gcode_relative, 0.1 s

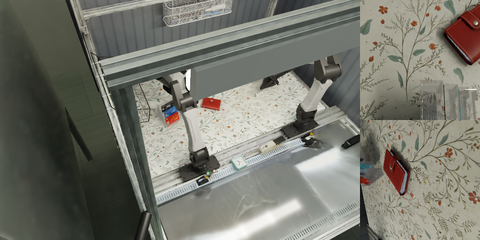R 256 -206 116, 20 79 -58, -17 -56 -81, 0. L 412 257 103, 4 -58 -81, -96 -23 12, 0. Camera -483 624 1173, 55 -24 -80, -40 -91 0

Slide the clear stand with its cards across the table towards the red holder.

T2 G91 G1 X9.1 Y-7.6 Z0.0 A-0.1 B0.3 C2.2 S0.0
